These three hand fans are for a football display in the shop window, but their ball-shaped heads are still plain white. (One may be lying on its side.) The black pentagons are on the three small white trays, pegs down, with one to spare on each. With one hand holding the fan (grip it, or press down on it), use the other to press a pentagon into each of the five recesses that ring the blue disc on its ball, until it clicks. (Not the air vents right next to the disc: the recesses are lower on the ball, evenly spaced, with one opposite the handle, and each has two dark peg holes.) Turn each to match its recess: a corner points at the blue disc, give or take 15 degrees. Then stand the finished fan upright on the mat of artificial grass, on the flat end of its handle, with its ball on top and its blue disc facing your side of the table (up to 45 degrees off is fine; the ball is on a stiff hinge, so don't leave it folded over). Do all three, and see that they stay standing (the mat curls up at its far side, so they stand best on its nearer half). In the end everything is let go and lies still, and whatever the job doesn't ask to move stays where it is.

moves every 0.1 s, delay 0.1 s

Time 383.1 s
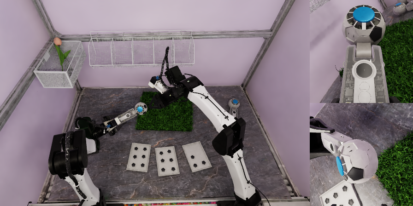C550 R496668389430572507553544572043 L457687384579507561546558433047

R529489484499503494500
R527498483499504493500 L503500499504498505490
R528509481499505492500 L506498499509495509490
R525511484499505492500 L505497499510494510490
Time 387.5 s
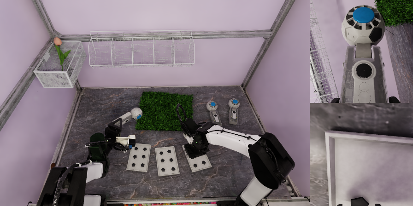C550 R546715344497600503594502534032 L454683376530513595476597494047

L500499501
hold
hold
L500502500
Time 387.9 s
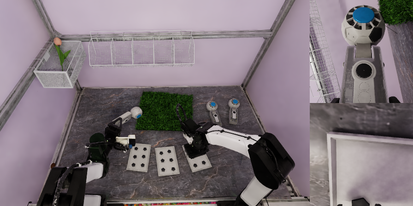C550 R546715345496600503594502534032 L453682376530511595475597496047

L500503500
L500502500
L500502500
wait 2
R502505498499498498500
R503509497497497497500
R504513495496497496500
R504514495495497496500
R503512496496498497500
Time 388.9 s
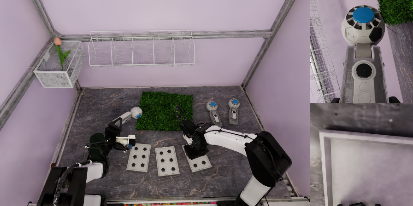C550 R546718344499600501594501535032 L453682376530511595475597496047

R503512496496498497500
R503512496496498497500
R503511496496498498500
R503510496497498498492
